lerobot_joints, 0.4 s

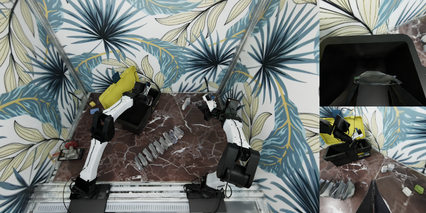R joints -20 85 61 -16 -54 -35, 401 -301 235, 69 62 -38, 67 -74 0, 0. L joints -25 142 126 -30 1 0, 587 25 108, 62 -31 -72, -45 -89 0, 58. Camera -118 -58 894, 62 -1 -78, -1 -100 0
{"right_j1.pos": -20.1, "right_j2.pos": 84.9, "right_j3.pos": 60.8, "right_j4.pos": -16.3, "right_j5.pos": -54.2, "right_j6.pos": -35.1, "right_grip.pos": 0, "left_j1.pos": -25.3, "left_j2.pos": 141.9, "left_j3.pos": 126.5, "left_j4.pos": -30.0, "left_j5.pos": 0.7, "left_j6.pos": 0.4, "left_grip.pos": 62}

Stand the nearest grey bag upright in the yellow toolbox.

{"right_j1.pos": -20.1, "right_j2.pos": 84.9, "right_j3.pos": 60.8, "right_j4.pos": -16.3, "right_j5.pos": -54.2, "right_j6.pos": -35.1, "right_grip.pos": 0, "left_j1.pos": -25.1, "left_j2.pos": 143.1, "left_j3.pos": 128.4, "left_j4.pos": -30.3, "left_j5.pos": -0.3, "left_j6.pos": -0.4, "left_grip.pos": 43}
